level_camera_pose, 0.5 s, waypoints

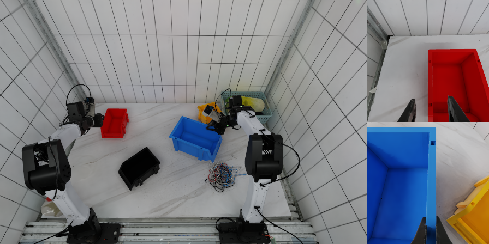R 132 746 568, -66 71 26, 41 5 91, 12. L -449 740 626, 0 64 77, 100 0 0, 40. Camera 878, 0 78 63, 100 0 0
R533686392434571526541505591012 L388685407500564577600500500040

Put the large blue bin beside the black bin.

R509686403464572559586501551000 L402686405500564577600500500040
